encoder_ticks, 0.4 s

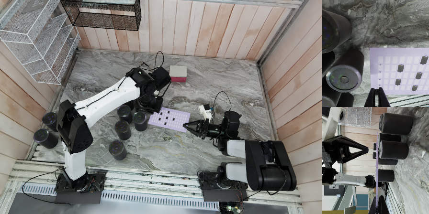R joints -1 76 7 45 -76 61, 209 -146 123, 25 96 -9, 7 -11 -99, 1. L joints -48 113 106 -76 1 -32, 265 1 150, 7 -10 -99, -28 -96 8, 5. Camera -120 -24 871, 49 -2 -87, -2 -100 1
2033,2909,2126,2565,1186,2745,1,1500,3336,3253,1181,2062,1683,5

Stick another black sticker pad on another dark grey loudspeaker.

2033,2909,2126,2565,1186,2745,0,1645,3516,3516,1022,2058,1839,0
